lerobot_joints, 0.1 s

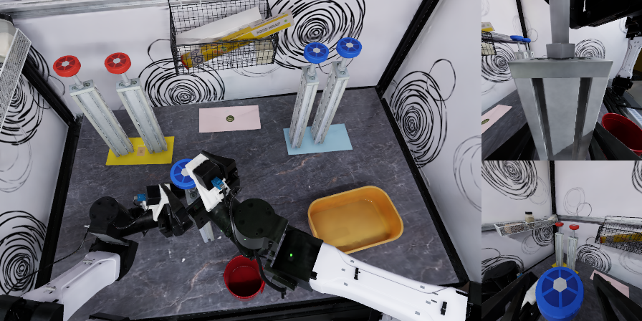R joints 63 86 69 18 19 0, 269 108 383, 71 70 1, 70 -71 0, 91. L joints -10 78 23 59 66 -3, 271 107 234, 27 -96 4, -96 -27 -1, 61. Camera 15 4 865, 50 1 -87, -1 -100 -1
{"right_j1.pos": 63.5, "right_j2.pos": 86.1, "right_j3.pos": 68.8, "right_j4.pos": 17.7, "right_j5.pos": 18.7, "right_j6.pos": 0.4, "right_grip.pos": 98, "left_j1.pos": -9.6, "left_j2.pos": 78.1, "left_j3.pos": 22.7, "left_j4.pos": 59.5, "left_j5.pos": 65.5, "left_j6.pos": -3.0, "left_grip.pos": 65}

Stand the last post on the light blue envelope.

{"right_j1.pos": 66.0, "right_j2.pos": 82.0, "right_j3.pos": 63.8, "right_j4.pos": 18.5, "right_j5.pos": 22.8, "right_j6.pos": 0.4, "right_grip.pos": 100, "left_j1.pos": -10.3, "left_j2.pos": 76.8, "left_j3.pos": 23.8, "left_j4.pos": 59.4, "left_j5.pos": 65.4, "left_j6.pos": -2.2, "left_grip.pos": 97}
